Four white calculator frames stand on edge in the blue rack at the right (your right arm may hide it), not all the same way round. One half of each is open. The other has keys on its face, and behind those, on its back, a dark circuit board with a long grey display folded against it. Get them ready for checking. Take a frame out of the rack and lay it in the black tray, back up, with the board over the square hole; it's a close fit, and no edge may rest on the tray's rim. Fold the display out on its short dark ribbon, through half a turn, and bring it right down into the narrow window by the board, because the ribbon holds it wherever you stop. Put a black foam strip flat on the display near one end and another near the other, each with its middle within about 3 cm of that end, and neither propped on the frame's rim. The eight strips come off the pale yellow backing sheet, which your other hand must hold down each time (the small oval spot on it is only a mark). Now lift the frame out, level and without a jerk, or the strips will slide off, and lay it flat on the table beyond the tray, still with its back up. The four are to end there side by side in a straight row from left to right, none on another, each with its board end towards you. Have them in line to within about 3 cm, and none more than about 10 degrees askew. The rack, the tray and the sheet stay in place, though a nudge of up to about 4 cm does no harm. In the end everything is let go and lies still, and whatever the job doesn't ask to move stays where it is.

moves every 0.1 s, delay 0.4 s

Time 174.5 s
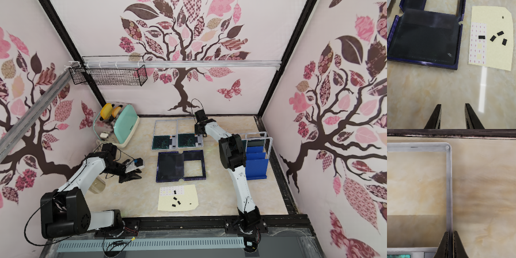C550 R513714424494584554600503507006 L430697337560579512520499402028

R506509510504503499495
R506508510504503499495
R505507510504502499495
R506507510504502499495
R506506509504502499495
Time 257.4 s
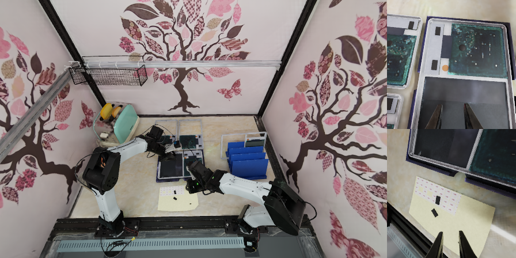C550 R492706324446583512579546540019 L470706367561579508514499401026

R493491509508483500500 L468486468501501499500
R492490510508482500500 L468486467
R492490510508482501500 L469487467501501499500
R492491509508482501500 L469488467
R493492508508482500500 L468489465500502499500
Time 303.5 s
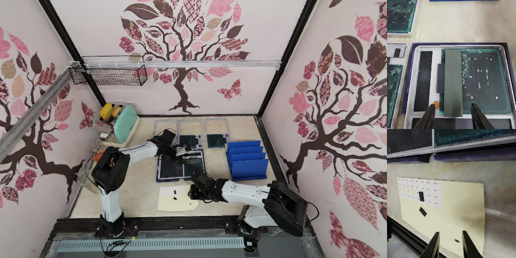C550 R496714317448584515585551510028 L488709366565576507508503400044

hold
L500505500
L500510500
L500513500
L500510500499500501500
L501506501
L501505502
L501504503
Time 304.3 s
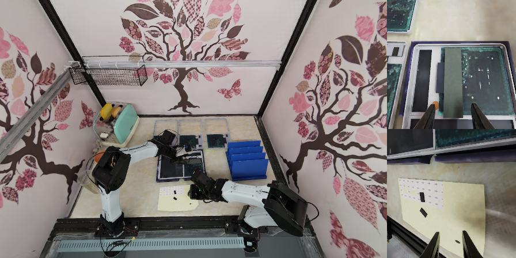C550 R496714317448584515585551510028 L488712366564576507508502400044

L501504502
L501505501
L501504501
L501504501
L501502501
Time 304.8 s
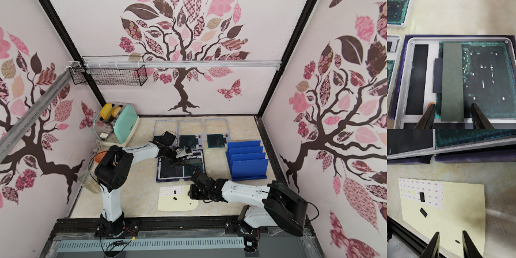C550 R496714317448584515585551510028 L488715366564577506508502400044

hold
hold
hold
L500500500500500500482
L500500500500500500482
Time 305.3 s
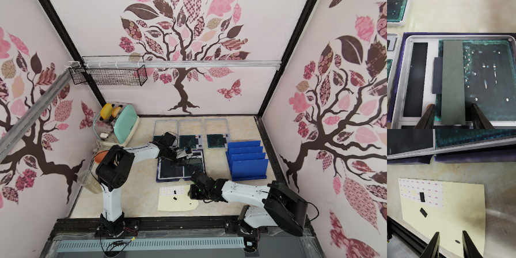C550 R496714317448584515585551510028 L488716366564577506508502400044

L499499497492500499490
L497498494484500498500
L497496495476500498500
L497494493471500497500
L497494493469500497500
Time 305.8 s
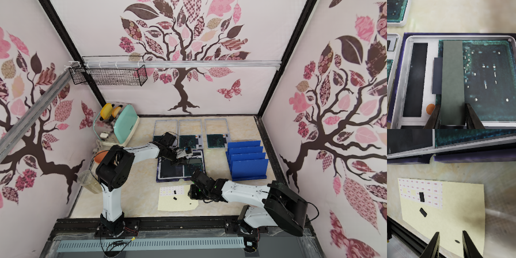C550 R496714317448584515585551510028 L488716366564577506508502400029

L497494493468500497500
L497494494467500498500
L497494494467500498500
L498494495471500498500
L498495495476500498500
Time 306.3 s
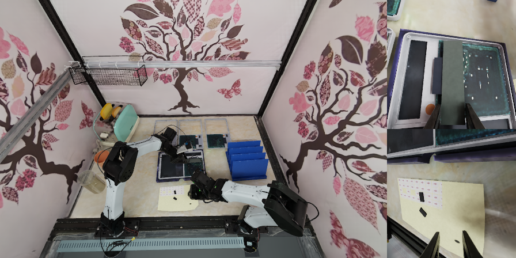C550 R496715317448584515585551510028 L489714367566574485507474404029

L498495496479500499500
L499495497482500499500
L499496497486500499500
L498496496491499499500
L498497497494499499500
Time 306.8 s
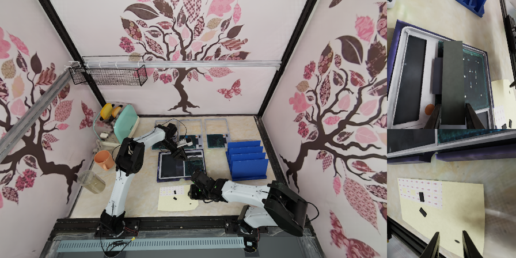C550 R496715317448584515585551510028 L489712369567564464507445417029

L498497496495499499500
L498497496495499499500
L498497496495499499500
L499497496495500499500
L499497496496500499500
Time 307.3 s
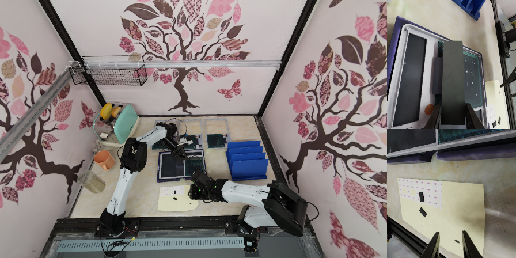C550 R496715317448584515585551510028 L489712369567561459507439421029

L499498497
L499498497
L500498499
L500498499
hold
hold
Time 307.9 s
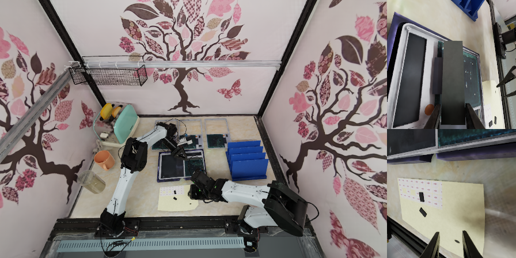C550 R496715317448584515585551510028 L489712368568559457507436424029

hold
L502496501505500500525
L504493502510500501525
L506491506519500501515
L508492513528500503500
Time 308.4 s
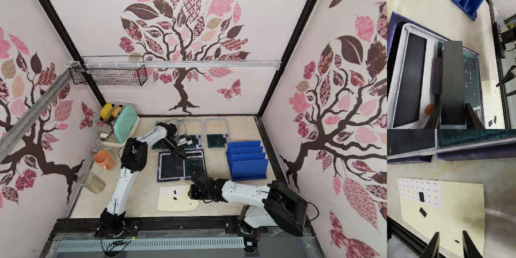C550 R496715317448584515585551510028 L489712368568559456507436424029

L512492517534500503500
L517493520536500503500
L519495522538499502500
L521496526539498501500
L520496526539497501500
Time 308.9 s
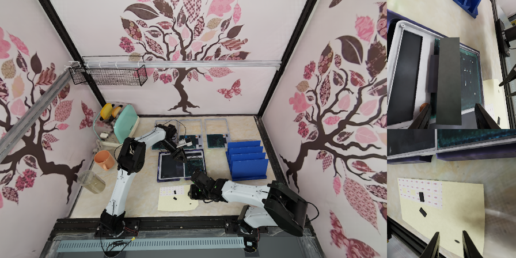C550 R496715317448584515585551510028 L489712366567564463507444417053

L521497527539497501500
L520496528539497501500
L519495530539497500500
L516490534536496500500
L513485536533495500500
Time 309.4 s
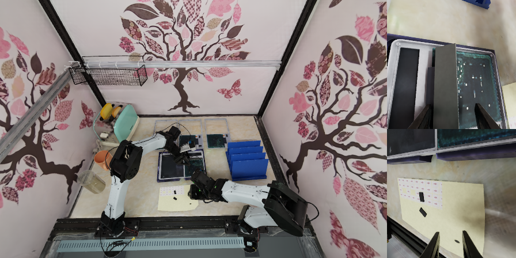C550 R496715317448584515585551510028 L495715365564576486504478402053

L509478537526495500500
L506474536521495500500
L503470536516496499500
L502466538515496499500
L502468539513497498500
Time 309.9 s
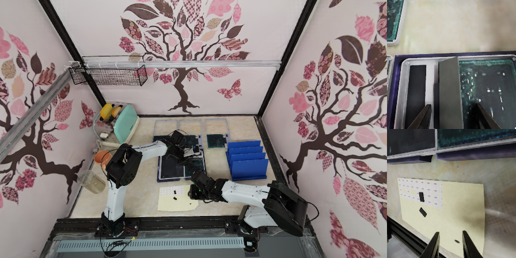C550 R496715317448584515585551510028 L499715369563577505504503400053

L499476541510497499500
L498486542509497500500
L498493541507497500500
L498498535507498500500
L499499531507498499500
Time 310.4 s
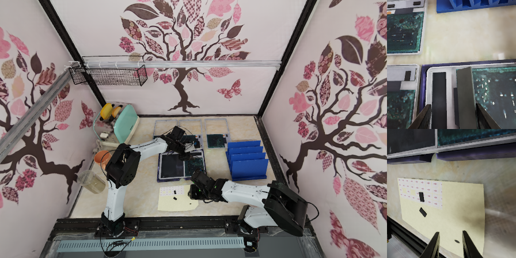C550 R496715317448584515585551510028 L499708378564576512505512401053

L500501526507499499500
L502503523507499499500
L503503520507499498500
L503503518507499498500
L503498518508499497500
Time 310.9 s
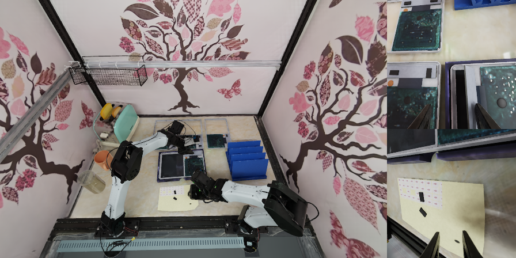C550 R496715317448584515585551510028 L498710385563577512506511401053

L504497517509498497500
L504498516509498497500
L504500515508498497500
L504501513508498498500
L504502512508498498500
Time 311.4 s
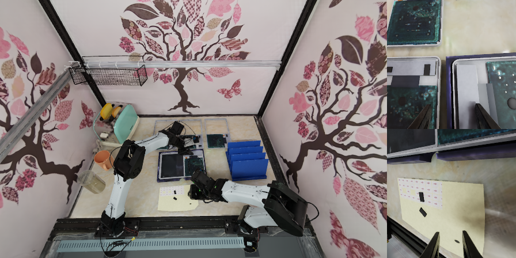C550 R496715317448584515585551510028 L498714386562578511505510401053

L504501511507498498500
L502501511507498499500
L501502511506497500500
L500502511506497500500
L500502511506497500500
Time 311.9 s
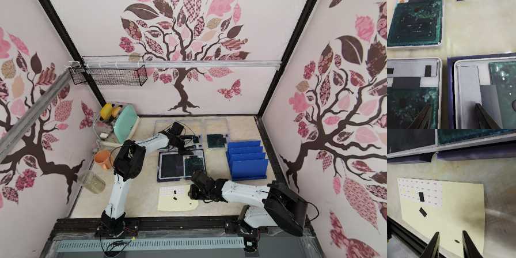C550 R496715317448584515585551510028 L498715387564576512505512401053

L500502511506497501500
L499502511505497501500
L498502510505497502500
L498502510505497502500
L499502507504497501500
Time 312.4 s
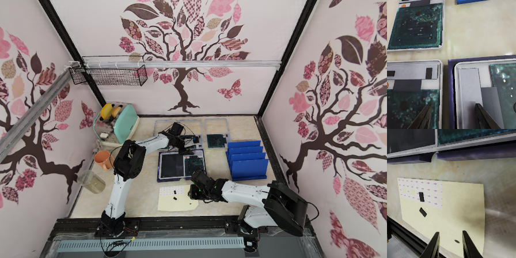C550 R496715317448584515585551510028 L499715387565575513504513401053

L498502506502498502500
L497503504
L497503502
L497503502
L497503502
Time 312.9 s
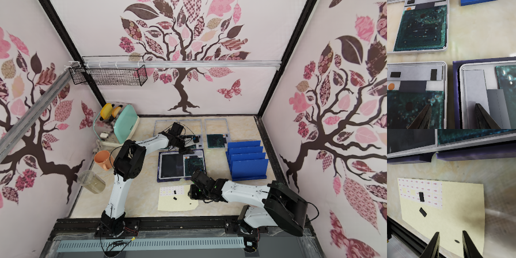C550 R496715317448584515585551510028 L499714389566574516506517402053

R500504500500500500491 L499499497501498502469
R500508500500500500491 L501496491500499502469
R500512500500500500494 L501491492500499502483
R498512501 L501485497
R496508502 L501475495
R494504503502500503500 L500465494
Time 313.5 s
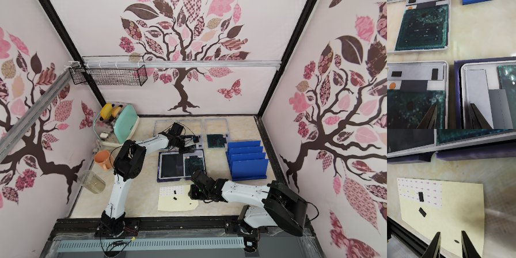C550 R496716317449585515586550510020 L499715388565574517506517402023

R494501504502500503500 L496465480498504499500
R494502504502500503500 L493466467498508498500
R494503504502500503500 L494467461498510496500
R494503504502500503500 L495469456498512495500
R494503504502500503500 L497471454499514493500
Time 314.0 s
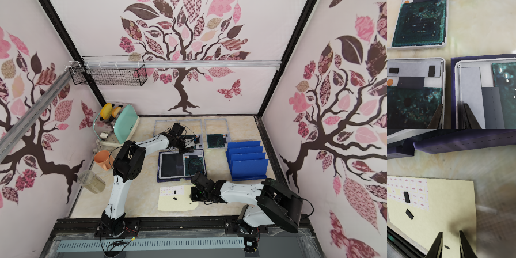C550 R497720316450586514587549509020 L497715387560578517507516402023

R494503504502500503500 L498473450498516493500
R494503504502500503500 L499473449498517492500
R494503504502500503500 L500472450498517492500
R494503504502500503500 L499473449498517491500
R494503504502500503500 L498473448497517491500
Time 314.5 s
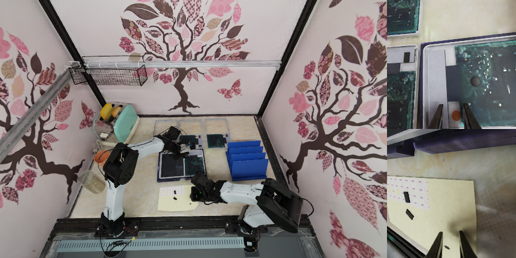C550 R497720316450586514587549509020 L490714371558581508499511401023

R494502504502500503500 L497474448497516491500
R494502504502500503500 L497475448497516492500
R494503504502500503500 L497476447496516492500
R494503504502500503500 L497477447496516492500
R494503504502500503500 L496478448495516492500
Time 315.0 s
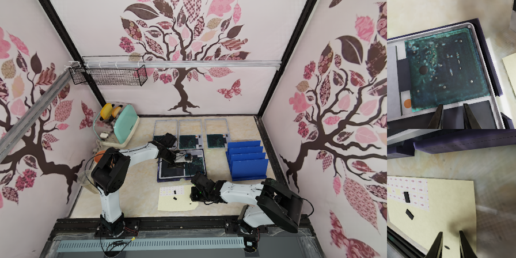C550 R497720316450586514587549509020 L485713354558581496484507401023

R494503504502500503500 L495479447495515492500
R494503504502500503500 L495479447495515492500
R494503504502500503500 L495480446495515492500
R494503504502500503500 L496482450495514492500
R494503504502500503500 L497485455494513492500
